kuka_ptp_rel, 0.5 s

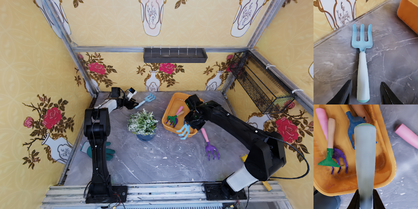R joints 26 96 79 -58 5 71, 330 -162 139, 27 2 -96, -70 -69 -20, 18. L joints 2 137 103 -17 42 32, 575 204 63, 48 -66 -58, -75 -65 12, 40. Camera -60 56 796, 64 -2 -77, -2 -100 0

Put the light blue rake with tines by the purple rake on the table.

R: PTP_REL {A1 7.25, A2 -2.61, A3 -8.16, A4 -1.82, A5 3.28, A6 11.01}
R: GRIP(3.5)
L: GRIP(41.0)
